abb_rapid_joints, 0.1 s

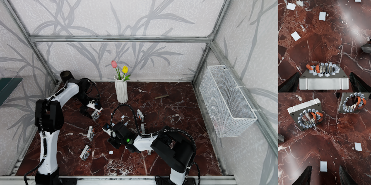R joints 54 101 43 16 -4 -6, 245 49 44, 38 65 -66, 87 -50 1, 49. L joints -8 134 115 -79 24 112, 408 175 56, -21 -38 -90, -88 48 0, 87. Camera -102 -110 867, 64 -1 -76, 0 -100 1
T_ROB_R: MoveAbsJ [53.7,101.0,43.2,16.0,-3.7,-5.6], vmax, fine, tool0;
T_ROB_R: g_MoveTo 49.1;
T_ROB_L: MoveAbsJ [-8.3,134.4,115.1,-78.7,24.1,112.4], vmax, fine, tool0;
T_ROB_L: g_MoveTo 86.8;

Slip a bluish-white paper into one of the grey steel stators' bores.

T_ROB_R: MoveAbsJ [53.6,101.2,43.2,15.7,-4.4,-5.2], vmax, fine, tool0;
T_ROB_R: g_MoveTo 49.9;
T_ROB_L: g_MoveTo 88.0;
